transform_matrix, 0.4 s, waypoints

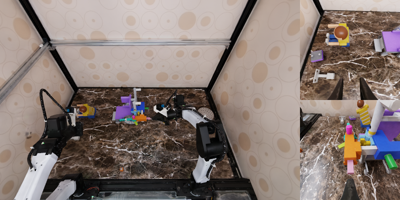R 351 -90 151, 2 91 -41, 100 -1 2, 0. L 276 324 209, 75 4 -66, 6 -100 0, 27. Camera -109 -58 888, 64 -1 -77, 0 -100 1
right matrix: -0.017 1.000 0.023 0.351 0.406 -0.014 0.914 -0.090 0.914 0.025 -0.406 0.151; gripper: 0.000
left matrix: 0.655 0.057 0.754 0.276 0.038 -0.998 0.042 0.324 0.755 0.001 -0.656 0.209; gripper: 0.027

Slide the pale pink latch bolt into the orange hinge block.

right matrix: -0.005 1.000 0.009 0.352 0.397 -0.007 0.918 -0.086 0.918 0.008 -0.397 0.146
left matrix: 0.654 0.060 0.754 0.276 0.041 -0.998 0.045 0.324 0.755 0.001 -0.656 0.209
